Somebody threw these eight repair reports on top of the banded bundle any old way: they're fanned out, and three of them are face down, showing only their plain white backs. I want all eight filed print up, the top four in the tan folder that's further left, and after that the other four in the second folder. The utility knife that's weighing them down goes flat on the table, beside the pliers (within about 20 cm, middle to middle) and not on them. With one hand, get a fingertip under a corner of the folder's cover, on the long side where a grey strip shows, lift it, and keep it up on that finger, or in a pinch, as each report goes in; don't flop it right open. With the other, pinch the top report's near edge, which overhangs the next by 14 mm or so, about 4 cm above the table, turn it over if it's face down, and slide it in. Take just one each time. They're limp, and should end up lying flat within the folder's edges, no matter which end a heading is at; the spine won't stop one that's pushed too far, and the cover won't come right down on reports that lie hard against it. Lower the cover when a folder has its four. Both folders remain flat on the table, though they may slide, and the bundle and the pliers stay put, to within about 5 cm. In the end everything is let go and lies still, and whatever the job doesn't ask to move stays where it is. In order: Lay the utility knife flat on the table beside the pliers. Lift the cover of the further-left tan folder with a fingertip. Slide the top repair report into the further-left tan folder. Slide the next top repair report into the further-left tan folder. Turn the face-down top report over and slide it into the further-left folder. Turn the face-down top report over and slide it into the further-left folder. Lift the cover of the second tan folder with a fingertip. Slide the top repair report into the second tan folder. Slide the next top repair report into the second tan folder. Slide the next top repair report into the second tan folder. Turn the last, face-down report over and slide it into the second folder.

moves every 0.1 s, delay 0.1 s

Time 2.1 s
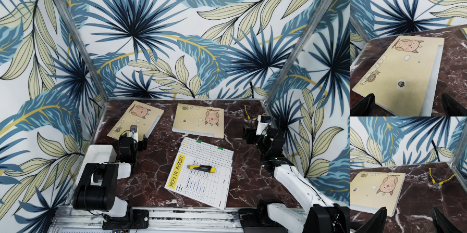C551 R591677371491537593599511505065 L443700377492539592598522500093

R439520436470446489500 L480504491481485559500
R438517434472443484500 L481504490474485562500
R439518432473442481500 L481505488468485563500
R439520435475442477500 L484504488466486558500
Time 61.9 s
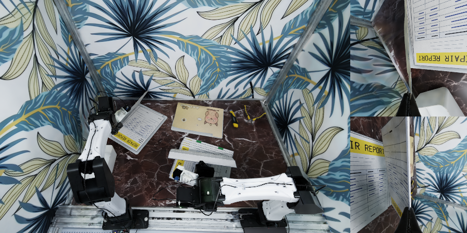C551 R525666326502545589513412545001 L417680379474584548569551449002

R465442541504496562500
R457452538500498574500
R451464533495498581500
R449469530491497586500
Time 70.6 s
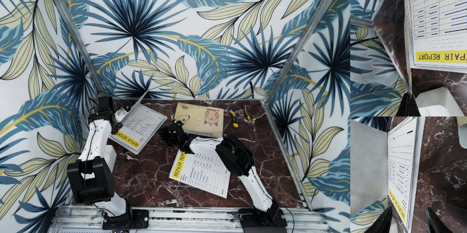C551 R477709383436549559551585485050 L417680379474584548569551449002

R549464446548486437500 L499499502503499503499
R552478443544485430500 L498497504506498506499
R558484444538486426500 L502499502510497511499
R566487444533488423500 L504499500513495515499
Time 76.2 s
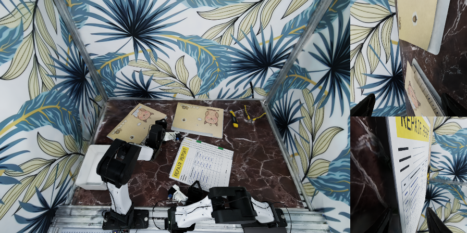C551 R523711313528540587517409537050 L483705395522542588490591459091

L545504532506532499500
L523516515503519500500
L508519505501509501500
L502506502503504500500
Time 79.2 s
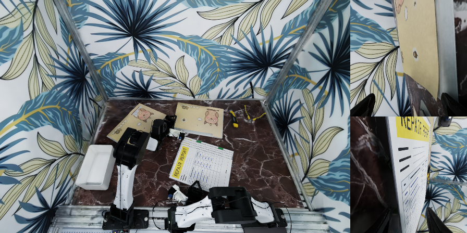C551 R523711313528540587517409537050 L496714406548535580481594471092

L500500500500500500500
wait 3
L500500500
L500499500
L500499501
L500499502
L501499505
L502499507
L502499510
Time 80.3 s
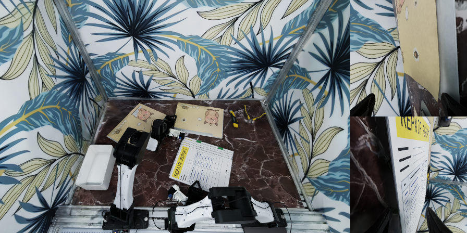C551 R523711313528540587517409537050 L496714407548534580481594471092

L502500511
L502501510
L502501509
L502500508
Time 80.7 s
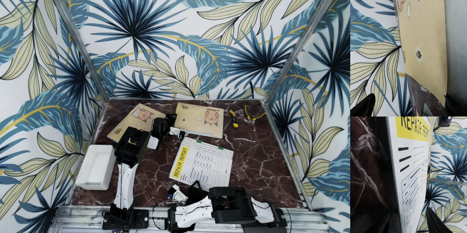C551 R523711313528540587517409537050 L497713410548534581481594472092

L501499507
L501498505
L501498504
L501498503
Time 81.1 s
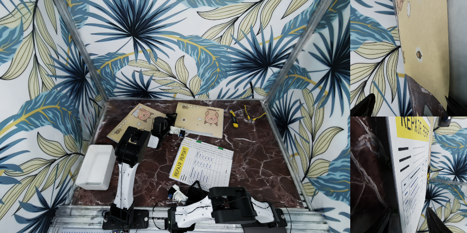C551 R523711313528540587517409537050 L497714411548535580481594471092

L501498503
L501498503
L501498503
L500498503
L500498502
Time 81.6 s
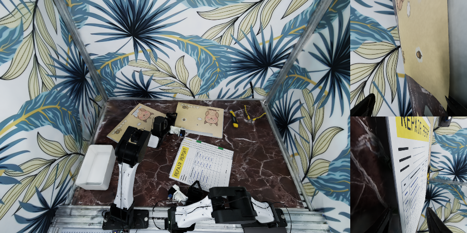C551 R523711313528540587517409537050 L497714411548535580481594471092

hold
hold
hold
L500500500500500500460
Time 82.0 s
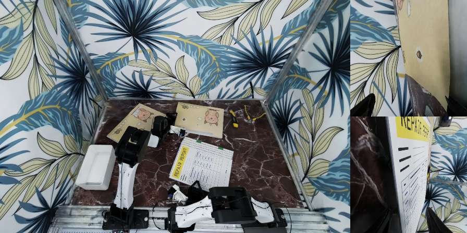C551 R523711313528540587517409537050 L497713412548535580481594471092

L500500500501500500460
L500499500501500500460
L500499500501500500460
L500499500501500500460
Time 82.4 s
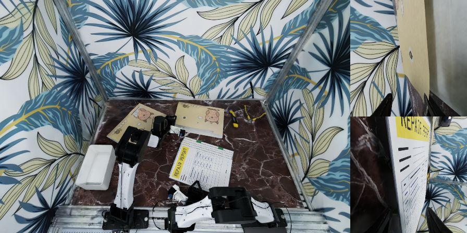C551 R523711313528540587517409537050 L497714412548535580481594470035

L500499500501500500475
L501499500501500500493
L500504498
L500507497497500501500
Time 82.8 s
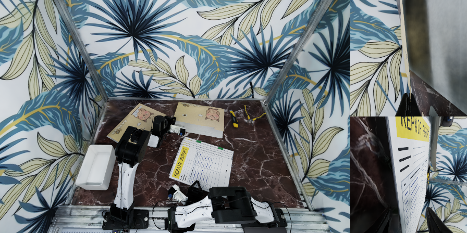C551 R523711313528540587517409537050 L497711412549532581482595473003

L500507497497500501500
L498508497494497501498
L496509497491495501498
L495506496485492501498
L494503495480489501498
L494498493474487502498
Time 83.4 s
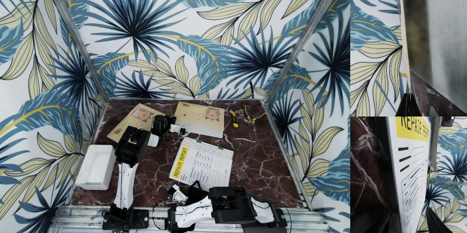C551 R523711313528540587517409537050 L497711413548534581483594471003

L492497490469487504498
L491493491465488506498
L491491490463490506498
L491489492463491506498
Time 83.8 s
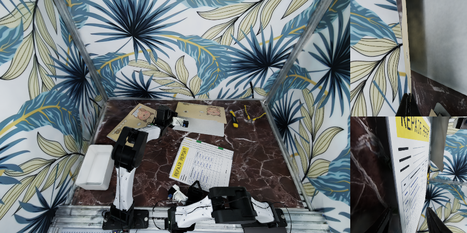C551 R523711313528540587517409537050 L500702415543549576483587453002

L492488492465493505498
L494490496470494504498
L496494501475496503499
L498493506484497501499
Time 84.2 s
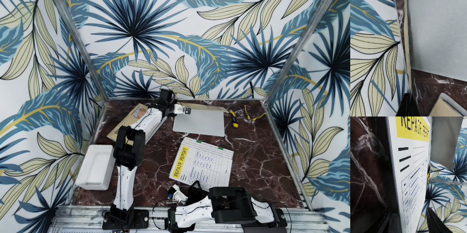C551 R523711313528540587517409537050 L500690419538567564483573434002

L498490510492497500499
L497494505495497499499
L497497502497497499499
L496498501498498499499
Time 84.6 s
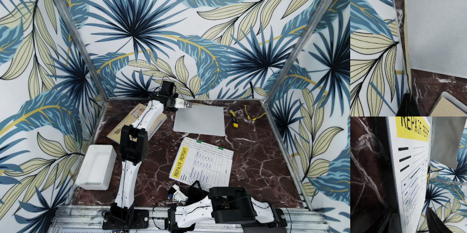C551 R523711313528540587517409537050 L501687422536572559483567428002

L496499501
L497499501
L497499501
L497499501
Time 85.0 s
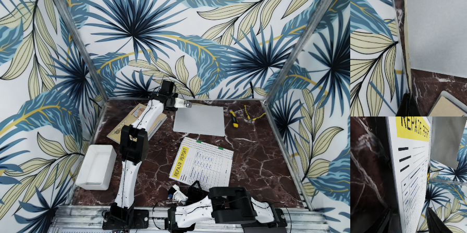C551 R523711313528540587517409537050 L501687422536573559483567428002

L498500501
hold
hold
hold
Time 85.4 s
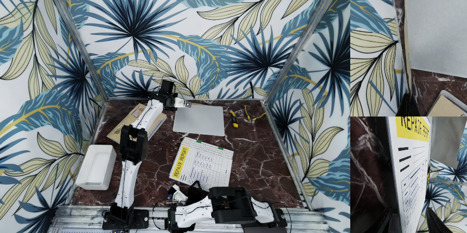C551 R523711313528540587517409537050 L500687422536573558484567427002

R500499500500500500460
R500499500500500499460
R500497500500500499468
R500495500500499498489
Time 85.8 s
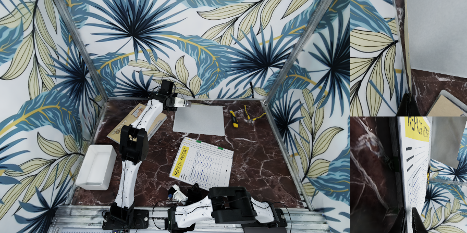C551 R523711313528540587517409537006 L500687422536573559485566427002

R501486501499498497500
R501479502497497497500
R501459505496493496500
R501441507495490495500
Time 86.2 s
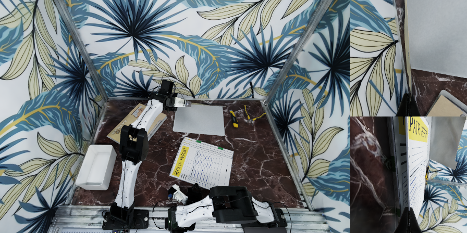C551 R523709314528540587515409538001 L500687422536573559485566427002

R501425518496487496500
R501419528498484495500
R501419542502483495500
R498423550505483497500
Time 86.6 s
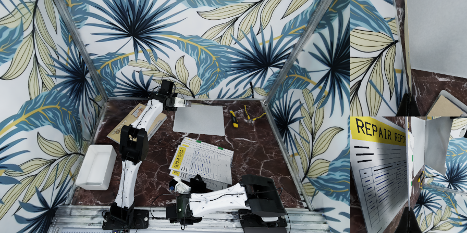C551 R524688319519546587512411544001 L500687422536573559485566427002

R493435558510485500500
R489444564513487503500
R486460565517490504500
R483469565519493506500
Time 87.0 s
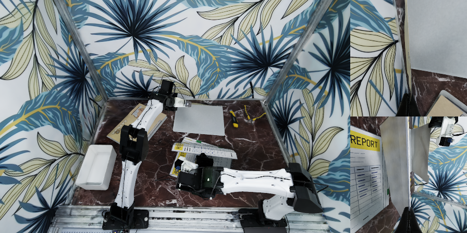C551 R528671337511543590507410542001 L500687422536573559485566427002

R482478563521494507500
R485481564523496510500
R488491564523496511500
R488502565523495511500
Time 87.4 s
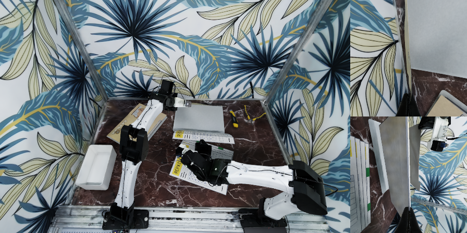C551 R529672354510532594504405532001 L500687422536573559485566427002

R489525569518494508500
R491540573513494505500
R495548571504494505500
R495546564496494506500
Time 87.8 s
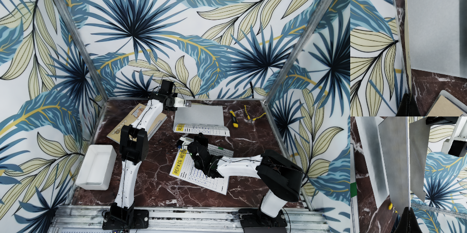C551 R531689373512527595499404527001 L500687422536573559485566427002

R490531548490494510500
R485522542485495513500
R486523531481496512500
R491530523476497510500
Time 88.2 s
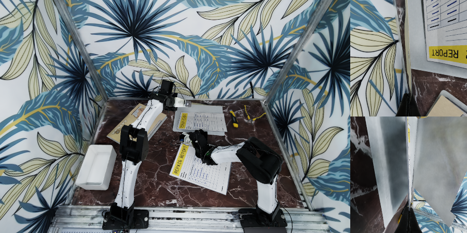C551 R534703389512541591501409541001 L500687422536573559485567427002

R493532518475498508500
R492531517476498508500
R491519519483499508500
R490509521490500508500
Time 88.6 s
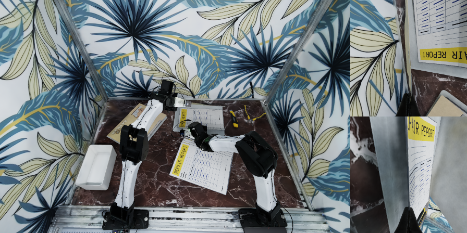C551 R535712396510561578505421561001 L500687422536573559485567427002

R490502514496499507500
R490499510499499506500
R491497506501499505500
R491496506502499505500
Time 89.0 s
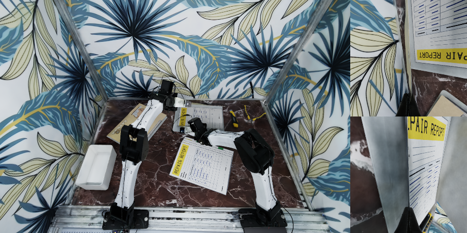C551 R535715399509568573508426567001 L500687423536572559485567427002

R490496507502498505500
R490495507503498504500
R491495507503499504500
R492495506503499504500
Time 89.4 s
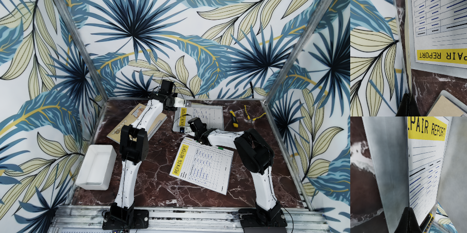C551 R534715399509568573509427567001 L500687423536572559485567427002

R493494506503499503500
R495494504503499502500
R497496503
R499498501
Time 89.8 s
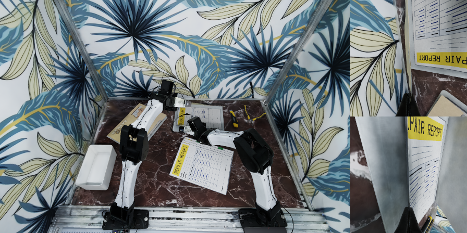C551 R533714400506567574510426566001 L500687423536572559485567427002

R500499500
hold
hold
hold
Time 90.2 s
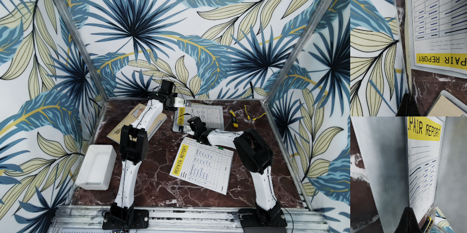C551 R532714401506566575511425566001 L500687423536572559485567427002

R502500498499500499540
R502500496499501499540
R503495489498501499536
R505490482498502498511
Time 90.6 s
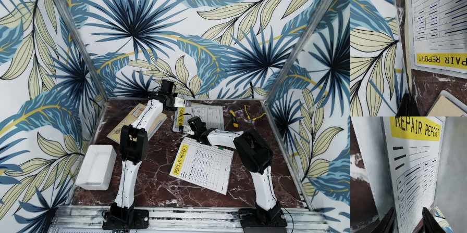C551 R532714401506566575510425566041 L500687423536572559485567427002

R508476469497504498506
R507461457498505498500
R504444444502507500500
R504438436505509501500
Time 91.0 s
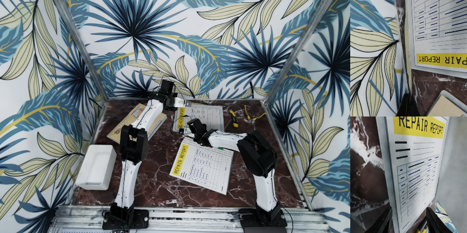C551 R532709393507568573509427567050 L500687423536572559485567427002

R508453424507511501500
R512469419508513500500
R516485414508515498500
R518490414508516498500
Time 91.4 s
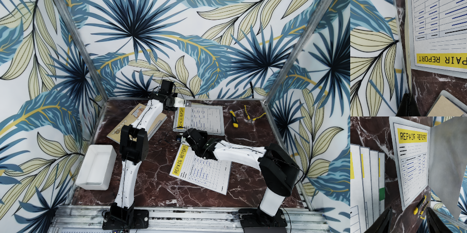C551 R528694370507563578514422561050 L500687423536572559485567427002

R520492415510516499500
R523492417511516500500
R523495420512515500500
R521497424513515500500
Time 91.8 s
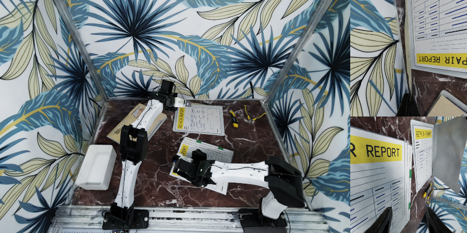C551 R525694341512559580519420556050 L500687422536572559485567427002

R512504431513512499500
R505508437513509499500
R503515452513507498500
R501520465512505497500
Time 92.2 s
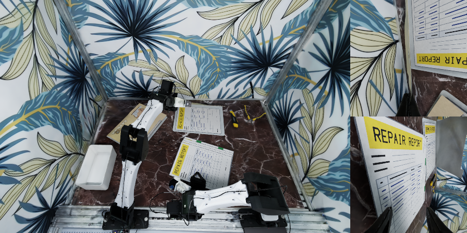C551 R522701317515554583523416550050 L500687422536572559485567427002

R505523488511506493500
R509522504509508490500
R512510515508507490500
R513499520506506490500
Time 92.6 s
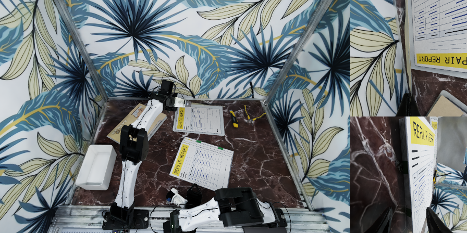C551 R520713310521547586522412543050 L500687422536572559485567427002

R514489521505505491500
R513486519505504492500
R511487513505501491500
R509487508505499491500
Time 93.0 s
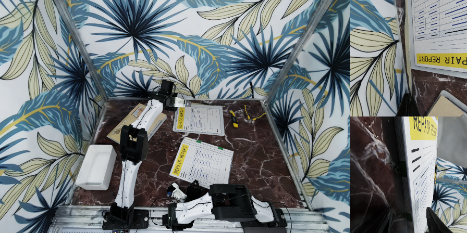C551 R522715315528546584524412540050 L500687422536572559485567427002

R508487506505498491500
R508487505505498491500
R508487505504498491500
R508487505504498492500
R507488505504499492500
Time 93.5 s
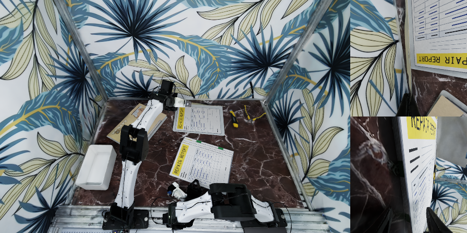C551 R522714316529545585523411539050 L500687422536572559485567427002

R507490504503499493500
R506493503502500495500
R504496501501500496500
R503498500
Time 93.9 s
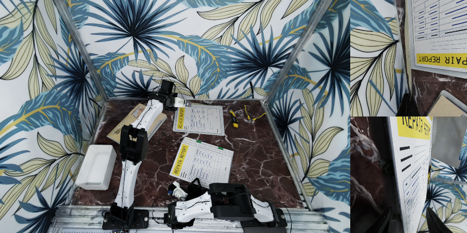C551 R523712317530541586518409537050 L500687422536572559485567427002

hold
hold
hold
hold
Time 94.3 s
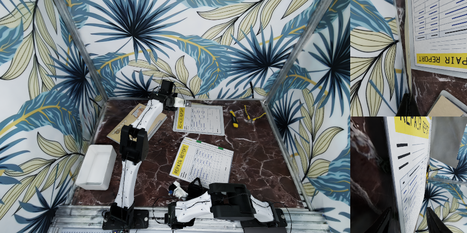C551 R524711317531540586516408536050 L500687422536572559485567427002

R500501499499500501460
R500500499499500501460
R500498500499500500468
R500496500499500499489
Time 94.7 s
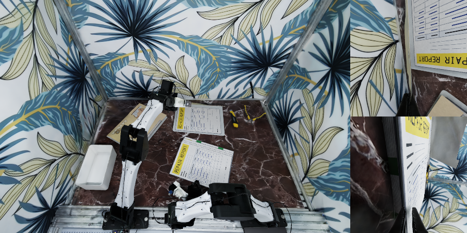C551 R524711317531540586516408536006 L500687422536572559485567427002

R500488501498498498500
R501479501497497497500
R501459504495494496500
R501442507494491496500
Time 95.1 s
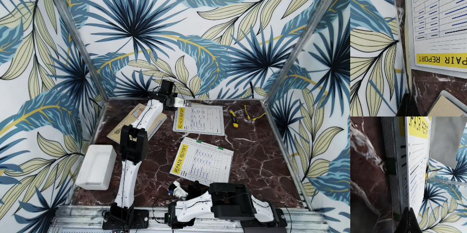C551 R524709317530540587514408537001 L500687422536572559485567427002

R503426518495487496500
R504420528497485495500
R504421541501484496500
R500424548504483498500
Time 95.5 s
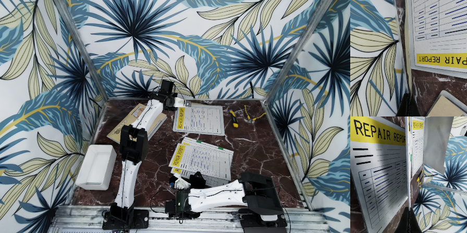C551 R525688323522545586512411544001 L500687422536572559485567427002

R497436557508485500500
R492443562512487503500
R488460564516490504500
R485471564518493506500
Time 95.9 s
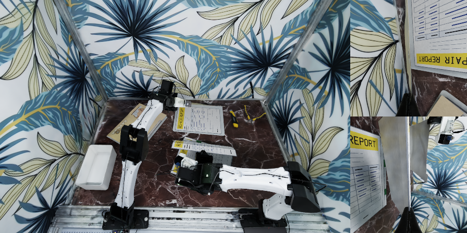C551 R529670341514542590507409541001 L500687422536572559485567427002

R484481561520494507500
R487483562522495510500
R489494561522494511500
R488507562522494510500
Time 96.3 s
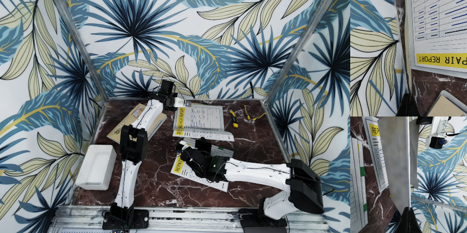C551 R530671357514531594504405531001 L500687422536572559485567427002

R490528566517493507500
R492543570512492506500
R495550568504493506500
R495547561496493507500
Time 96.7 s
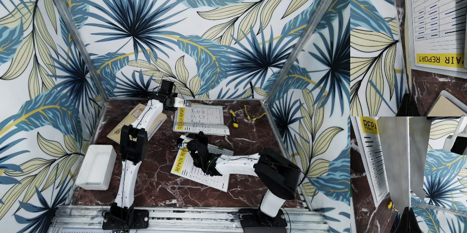C551 R533689375516526595499404527001 L500687422536572559485567427002

R490531546490493509500
R486521540486494512500
R486521530481495512500
R490529522477496510500
